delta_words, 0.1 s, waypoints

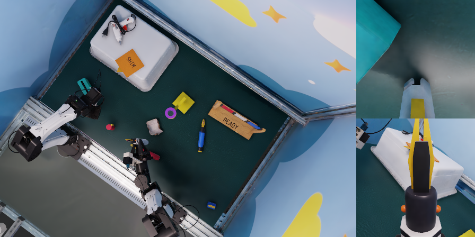R -187 1307 -18, -19 5 98, 88 -44 19, 26. L -424 1415 134, 0 100 -2, 96 -1 -29, 27. Camera 1471, 0 100 7, 100 0 0

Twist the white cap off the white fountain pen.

R right 0 tipaway 0 close 26 L left 2 down 1 away 2 tipaway 1 open 22
